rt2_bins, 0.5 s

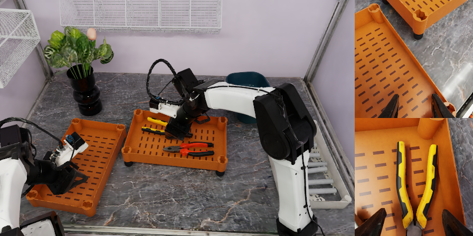R 378 7 73, 25 43 -87, 94 -31 11, 75. L 175 264 104, 45 -47 -76, -72 -70 1, 39. Camera -249 -4 768, 69 -1 -72, 0 -100 1

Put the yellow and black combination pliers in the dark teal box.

0 125 127 120 127 131 128 46 128 128 128 128 128 128 139
